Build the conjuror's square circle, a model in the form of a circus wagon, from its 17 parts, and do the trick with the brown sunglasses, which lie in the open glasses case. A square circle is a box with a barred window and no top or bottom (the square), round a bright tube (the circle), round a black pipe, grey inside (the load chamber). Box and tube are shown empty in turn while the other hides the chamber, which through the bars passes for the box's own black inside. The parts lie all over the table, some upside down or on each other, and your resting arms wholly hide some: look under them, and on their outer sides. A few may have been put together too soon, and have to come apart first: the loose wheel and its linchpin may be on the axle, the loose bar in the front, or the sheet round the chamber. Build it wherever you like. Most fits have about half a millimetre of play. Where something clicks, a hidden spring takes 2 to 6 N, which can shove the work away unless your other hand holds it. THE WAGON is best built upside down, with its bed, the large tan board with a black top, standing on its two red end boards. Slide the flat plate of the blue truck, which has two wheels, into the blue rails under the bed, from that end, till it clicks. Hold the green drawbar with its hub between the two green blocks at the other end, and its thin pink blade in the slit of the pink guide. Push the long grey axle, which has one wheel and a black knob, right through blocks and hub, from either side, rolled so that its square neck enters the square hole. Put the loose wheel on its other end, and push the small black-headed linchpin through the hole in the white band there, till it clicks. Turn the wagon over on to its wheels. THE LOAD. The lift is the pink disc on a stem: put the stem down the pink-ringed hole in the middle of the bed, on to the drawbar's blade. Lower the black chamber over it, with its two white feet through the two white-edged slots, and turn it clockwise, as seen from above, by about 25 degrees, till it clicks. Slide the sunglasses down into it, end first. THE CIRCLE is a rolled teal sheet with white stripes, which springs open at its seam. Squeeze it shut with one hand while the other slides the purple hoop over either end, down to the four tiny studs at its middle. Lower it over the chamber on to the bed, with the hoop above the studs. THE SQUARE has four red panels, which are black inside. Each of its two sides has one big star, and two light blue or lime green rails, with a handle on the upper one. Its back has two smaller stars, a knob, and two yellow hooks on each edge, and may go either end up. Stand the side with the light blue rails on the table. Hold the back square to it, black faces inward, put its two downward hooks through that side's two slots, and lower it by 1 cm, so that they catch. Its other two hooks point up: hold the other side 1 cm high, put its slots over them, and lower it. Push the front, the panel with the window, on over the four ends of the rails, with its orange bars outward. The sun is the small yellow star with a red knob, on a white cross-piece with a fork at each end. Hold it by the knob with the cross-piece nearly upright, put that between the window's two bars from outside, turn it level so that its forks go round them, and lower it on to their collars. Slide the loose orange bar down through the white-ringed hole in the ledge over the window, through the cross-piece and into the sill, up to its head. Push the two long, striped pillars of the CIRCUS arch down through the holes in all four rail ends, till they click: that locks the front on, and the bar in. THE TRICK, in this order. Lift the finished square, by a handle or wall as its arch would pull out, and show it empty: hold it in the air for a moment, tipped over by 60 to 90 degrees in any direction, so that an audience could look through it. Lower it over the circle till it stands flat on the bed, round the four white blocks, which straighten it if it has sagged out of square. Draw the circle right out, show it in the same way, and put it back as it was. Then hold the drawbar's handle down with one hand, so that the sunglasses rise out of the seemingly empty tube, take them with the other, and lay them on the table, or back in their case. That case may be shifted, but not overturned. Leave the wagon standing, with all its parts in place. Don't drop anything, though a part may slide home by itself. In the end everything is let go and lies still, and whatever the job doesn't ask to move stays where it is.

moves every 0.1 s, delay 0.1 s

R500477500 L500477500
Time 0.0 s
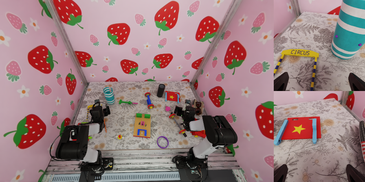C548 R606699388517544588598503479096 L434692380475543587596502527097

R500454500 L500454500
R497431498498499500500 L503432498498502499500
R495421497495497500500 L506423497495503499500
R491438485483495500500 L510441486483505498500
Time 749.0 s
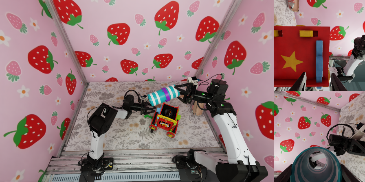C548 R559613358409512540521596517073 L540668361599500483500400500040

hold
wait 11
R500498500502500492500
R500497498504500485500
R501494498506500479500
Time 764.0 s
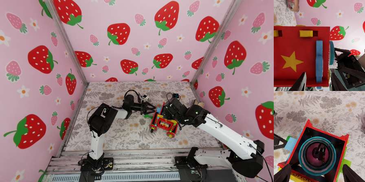C548 R563654349503577564600499497085 L540668361599500483500400500040

hold
R502496501503493502495 L498501502502501507494
R503493502505487504495 L497502504504503514494
R504491502507480506493 L495500504506504519489
R503492503508476506493 L493497502508506521492
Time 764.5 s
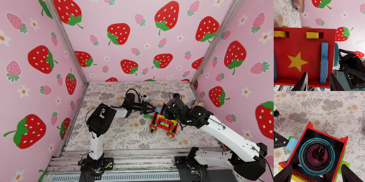C548 R565652349497574567600502503079 L540668363598510483509400497032

R496495503508473506493 L490505497507507524489
R491498504509470505493 L488515494504507527492
R488498503509468506493 L486519492503506529489
R487497503510467506493 L485522491503506530493
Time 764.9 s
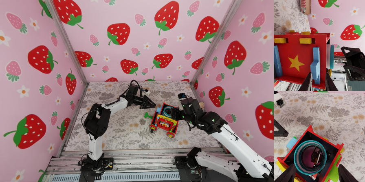C548 R569650350482569570598506519069 L540662365595527482524404485020

R486495502511466507493 L485529491501506530495
R484495501512465507500 L484533490500506531500
R484495499513464508500 L484531491500506531500
R484494498513464508500 L485527490501507530500
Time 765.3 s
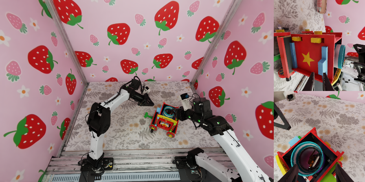C548 R571651352462562568590509543061 L536664368583553483549416476014

R484494496514464509500 L486525490501507529500
R484493495514463509500 L486526490501507529500
R484494494514463509500 L485529491501506529495
R486496494514464509500 L484530492502506529495
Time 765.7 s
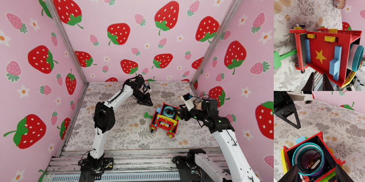C548 R571650353445555563578509561061 L535667369569570483564430468012

R487495492514464510500 L483533492502506530500
R489493489515465511500 L483535493502506529500
R490489489515467511500 L483542494502506529500
R491484488516470512500 L483546494501505527500
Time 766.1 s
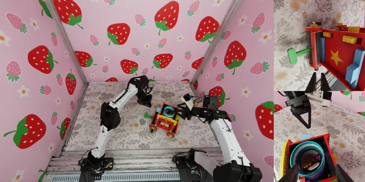C548 R571653354425548546556509583061 L533674369547587487578452460008

R492483487514475511500 L485542494501504523500
R493485487512480511500 L488537495501503519500
R493486487510484511500 L490531496500503515500
R494487489508487510500 L491531495499503513500
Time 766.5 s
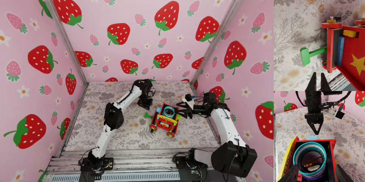C548 R571652354415541533537503593061 L530682369531594490584468456008

R496487491506490510500 L493531495498502512500
R497487492505493510500 L494529495498502510500
R497487493505494510500 L496526495498502509500
R497487493504495510500 L496524494498502509500
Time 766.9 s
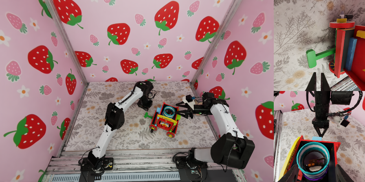C548 R571652352412539527529500596061 L529687370525597491585474455008

R498487495503495510500 L497524494497502508500
R498488496503496510500 L497524493497502508500
R498488496502498510500 L496522493496502507500
R498488496501500509500 L496519492496502507500
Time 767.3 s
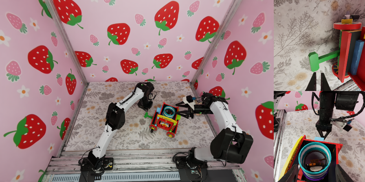C548 R571652352410538523524498597061 L529689370522597493586477454008

R498487497501501509500 L497516492496502506500
R498487498501501509500 L497515492496501505500
R498488498500501508500 L498514491496501505500
R498491499500501506500 L498513491496501504500
